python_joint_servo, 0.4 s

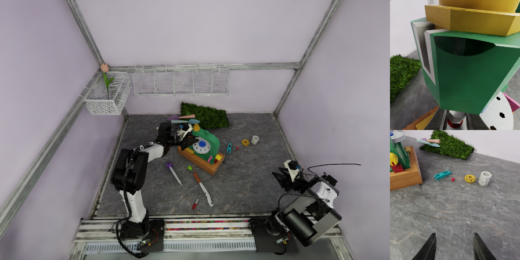R joints -56 67 33 -50 -66 -85, 220 -363 130, 79 45 -42, 50 -87 0, 42. L joints -19 107 61 22 59 17, 407 47 167, 23 -95 -21, -96 -25 8, 21. Camera -113 59 888, 63 -1 -78, -2 -100 0
right.servo_j([-0.977, 1.173, 0.568, -0.877, -1.153, -1.486])
right.gripper.move(0.042)
left.servo_j([-0.332, 1.871, 1.065, 0.386, 1.032, 0.304])
left.gripper.move(0.021)

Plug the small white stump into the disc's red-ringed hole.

right.gripper.move(0.043)
left.servo_j([-0.327, 1.854, 1.040, 0.371, 1.015, 0.300])
left.gripper.move(0.018)
